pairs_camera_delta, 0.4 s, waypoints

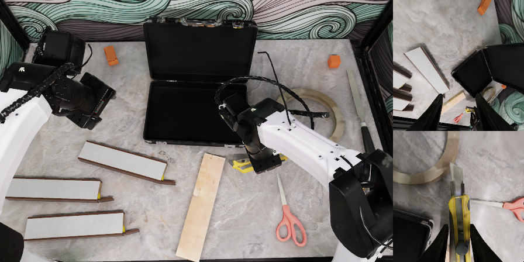R 178 72 824, 31 34 89, 28 86 -43, 36. L -213 -56 739, 19 9 98, 56 -83 -4, 55. Camera 840, 0 -45 -89

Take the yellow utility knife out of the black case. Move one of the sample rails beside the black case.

R: position x=+3 y=+14 z=+30 rotation rx=+0.7 ry=+2.2 rz=+2.4 grip=-36 | L: position x=-11 y=-18 z=-2 rotation rx=-0.4 ry=-3.4 rz=-13.8 grip=-1
